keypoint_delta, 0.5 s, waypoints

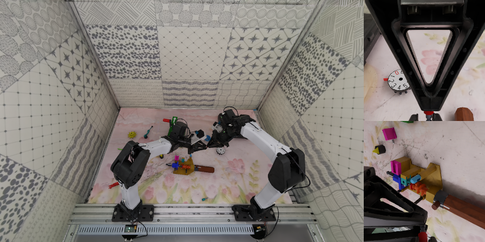R 166 711 412, -60 80 -5, 80 60 -5, 6. L 137 731 415, 94 35 -3, -1 -6 -100, 15. Camera 888, 1 77 64, 100 -2 0

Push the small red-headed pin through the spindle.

R500500501504503501494496502 L461485425474539612446533597
